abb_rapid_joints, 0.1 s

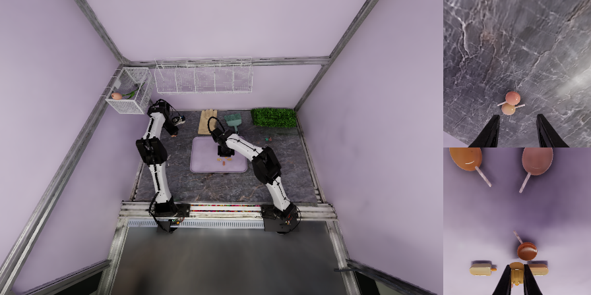R joints 42 133 108 -65 1 40, 335 -6 33, 0 0 -100, 0 -100 0, 15. L joints 6 144 134 -72 -1 55, 511 366 56, 11 2 -99, -74 -66 -10, 40. Camera 0 0 850, 44 3 -90, 1 -100 -3
T_ROB_R: MoveAbsJ [42.0,132.6,108.0,-65.3,0.5,40.2], vmax, fine, tool0;
T_ROB_R: g_MoveTo 15.1;
T_ROB_L: MoveAbsJ [6.4,143.8,133.8,-72.4,-0.7,54.8], vmax, fine, tool0;
T_ROB_L: g_MoveTo 39.9;

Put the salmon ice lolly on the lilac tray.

T_ROB_R: MoveAbsJ [43.2,130.2,107.5,-64.4,1.2,42.1], vmax, fine, tool0;
T_ROB_R: g_MoveTo 11.4;
T_ROB_L: MoveAbsJ [6.8,145.9,135.9,-71.4,-0.6,53.7], vmax, fine, tool0;
T_ROB_L: g_MoveTo 38.5;
